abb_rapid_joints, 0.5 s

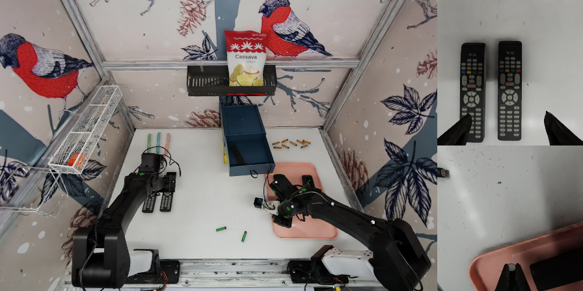R joints 33 73 41 -49 -2 -38, 184 -175 58, 10 14 -99, 94 -33 5, 9. L joints -2 75 49 -37 0 -1, 309 297 109, 45 0 -89, 0 -100 0, 80. Camera -116 53 880, 64 1 -77, 0 -100 -1
T_ROB_R: MoveAbsJ [33.4,73.0,41.4,-48.6,-2.4,-38.2], vmax, fine, tool0;
T_ROB_R: g_MoveTo 9.1;
T_ROB_L: MoveAbsJ [-1.5,74.6,49.1,-36.6,0.1,-1.3], vmax, fine, tool0;
T_ROB_L: g_MoveTo 79.7;

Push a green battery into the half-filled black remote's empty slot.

T_ROB_R: MoveAbsJ [15.8,69.4,39.0,-45.1,-4.1,-38.3], vmax, fine, tool0;
T_ROB_R: g_MoveTo 0.0;
T_ROB_L: g_MoveTo 79.6;
